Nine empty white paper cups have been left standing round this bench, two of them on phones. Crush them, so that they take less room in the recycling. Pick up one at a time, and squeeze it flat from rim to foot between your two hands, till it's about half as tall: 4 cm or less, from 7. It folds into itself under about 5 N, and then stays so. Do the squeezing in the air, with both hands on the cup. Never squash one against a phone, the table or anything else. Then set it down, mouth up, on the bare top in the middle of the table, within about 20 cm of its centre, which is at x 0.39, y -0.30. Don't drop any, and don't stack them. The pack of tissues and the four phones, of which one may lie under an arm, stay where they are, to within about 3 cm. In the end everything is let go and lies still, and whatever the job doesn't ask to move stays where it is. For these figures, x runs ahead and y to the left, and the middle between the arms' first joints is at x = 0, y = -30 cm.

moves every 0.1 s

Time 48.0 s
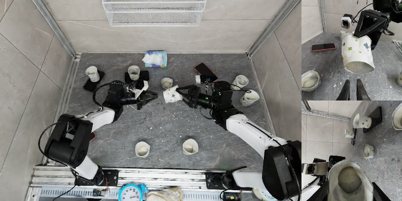C565 R528664340415525546528596498056 L507667337598510515516489402012

R497472490501509515500 L509479482512514489500
R501478496503507510500 L505484485508509493500
R503483499504505505500 L502488489506506496500
R503486498505504503500 L501493491504504498500
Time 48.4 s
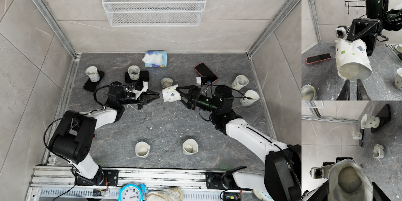C565 R527660339415519549519598495056 L508663335600502509509496400012

R503489497505503502500 L501497492502503499500
R502490496505502501500 L501498493501503499500
R502491496504502501500 L501499494
R501494498503501500500 L500499496
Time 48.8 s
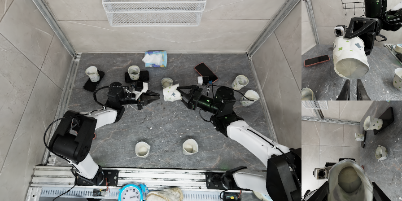C565 R527657338416516551517598498056 L509662334600501506506497400012

L500500498
hold
R500503500
R500503500
R500502500
R499502500
R499502500
R499502500
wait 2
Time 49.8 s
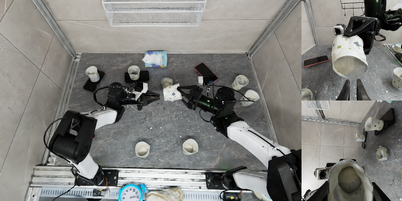C565 R527657338416515552517598499056 L509662333600500505505497400012

hold
hold
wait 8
R499500500 L501496500
R498501500 L501492500
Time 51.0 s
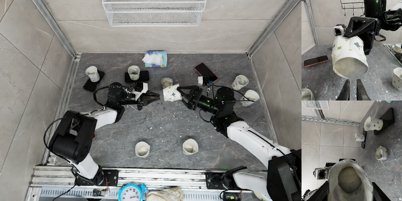C565 R527657338416516552518598499056 L509662333600501505505497400012

R497501500 L502490500
R494501500 L505488500
R492501500 L509486501
R490501500 L511485503
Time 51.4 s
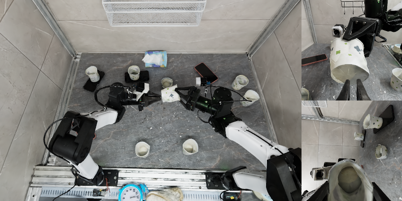C565 R525659337416517551519598498056 L510663332600502505505494400012

R490501500 L512483505503499499500
R494498502 L508483506504499499500
R491499500 L511482503504500499500
R487500497 L515481501505501498500
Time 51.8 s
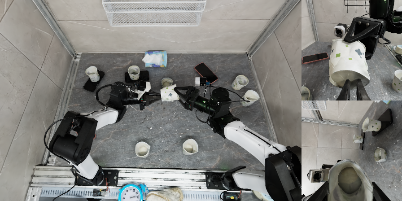C565 R524659339418517555519598498056 L511663334600503508508492401012

R483500495500498502500 L519480501506502498500
R480500493500497502500 L521479500506503498500
R480500493499496502500 L521479500506503498500
R481502493499496502500 L520481500506503498500
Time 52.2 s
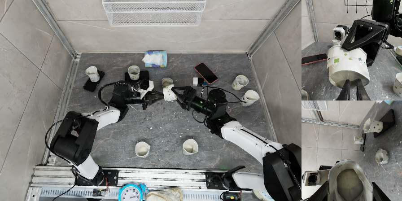C565 R521659339419516556519598500056 L514662334600504508508491401012

R483502493498496502500 L518482500507502497500
R482502493498496502500 L518482500507502497500
R482502493498496501500 L519482500507503497500
R482500493498496501500 L519481500507503497500
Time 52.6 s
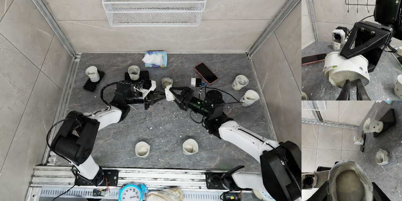C565 R520660340420516557519598499056 L516662335600505509509491401012

R484499492498495502500 L517480499508503497500
R483499490498493502500 L516480497508504497500
R482499488498492502500 L515481496508504497500
R482499487498491502500 L515480495508505496500
